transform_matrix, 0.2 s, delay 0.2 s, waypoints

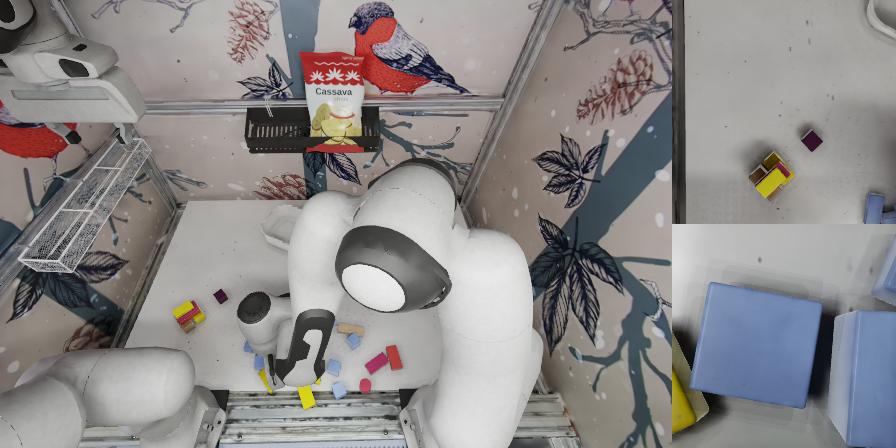R 146 106 30, 0 0 -100, 97 25 0, 29. L 339 353 578, -3 0 -100, -1 -100 0, 78. Camera -120 -58 881, 65 0 -76, -1 -100 0
right matrix: -0.246 0.969 -0.002 0.146 0.969 0.246 0.002 0.106 0.003 -0.001 -1.000 0.030; gripper: 0.029
left matrix: 1.000 -0.015 -0.027 0.339 -0.015 -1.000 0.001 0.353 -0.027 -0.001 -1.000 0.578; gripper: 0.078

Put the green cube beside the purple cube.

right matrix: -0.248 0.969 -0.003 0.147 0.969 0.248 0.002 0.107 0.003 -0.003 -1.000 0.043; gripper: 0.023
left matrix: 0.999 -0.014 -0.030 0.338 -0.014 -1.000 0.003 0.353 -0.030 -0.002 -1.000 0.578
